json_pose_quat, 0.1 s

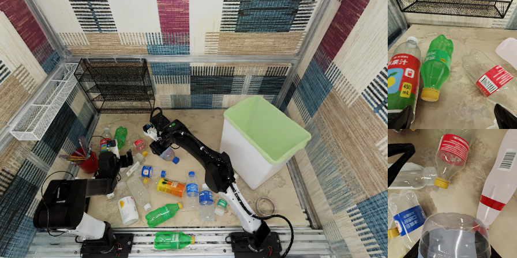R 393 125 113, 16 43 -89, 82 -56 -13, 54. L 392 321 76, 89 8 -44, 10 -99 2, 93. Camera -107 -49 914, 61 -1 -79, -1 -100 0
{"right": {"position": [0.393, 0.125, 0.113], "rotation": [0.162, -0.867, -0.438, -0.175], "gripper": 0.054}, "left": {"position": [0.392, 0.321, 0.076], "rotation": [0.016, -0.848, -0.049, -0.527], "gripper": 0.093}}

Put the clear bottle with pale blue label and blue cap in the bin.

{"right": {"position": [0.388, 0.056, 0.206], "rotation": [0.107, -0.866, -0.441, -0.211], "gripper": 0.030}}
